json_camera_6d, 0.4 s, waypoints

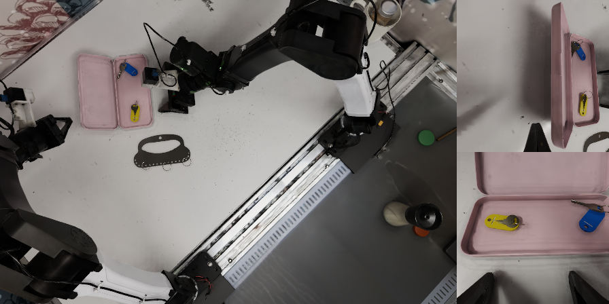R -180 -154 790, -80 19 58, -12 -98 16, 82. L -400 -74 724, 27 -49 83, 88 -23 -42, 0. Camera 770, 0 -16 -99
{"right": {"position": [-0.180, -0.154, 0.790], "rotation": [-0.594, -0.055, -0.803, -0.122, -0.980, 0.157], "gripper": 0.082}, "left": {"position": [-0.400, -0.074, 0.724], "rotation": [-0.396, -0.841, -0.368, 0.878, -0.229, -0.421], "gripper": 0.000}}

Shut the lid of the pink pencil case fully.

{"right": {"position": [-0.185, -0.152, 0.791], "rotation": [-0.590, -0.063, -0.805, -0.120, -0.979, 0.164], "gripper": 0.083}, "left": {"position": [-0.411, -0.117, 0.756], "rotation": [-0.468, -0.718, -0.515, 0.852, -0.211, -0.480], "gripper": 0.000}}
